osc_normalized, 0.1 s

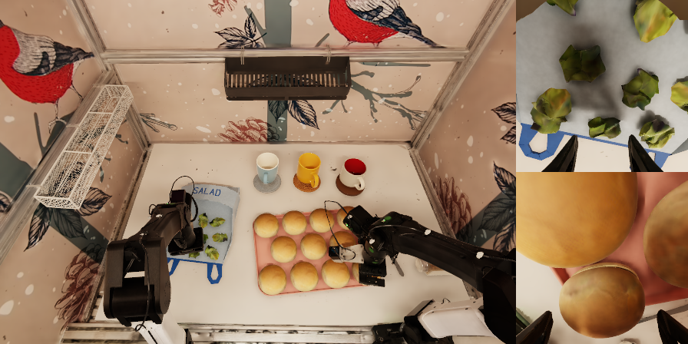R 184 -234 59, 0 -12 -99, 96 -27 3, 93. L 302 295 32, 0 -1 -100, 7 -100 1, 48. Camera -74 108 897, 61 -5 -79, -10 -99 -1

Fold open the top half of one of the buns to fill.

[0.000, 0.000, -0.018, 0.002, 0.005, 0.005, -1.00, 0.000, 0.000, -0.005, 0.000, 0.000, 0.000, -0.02]
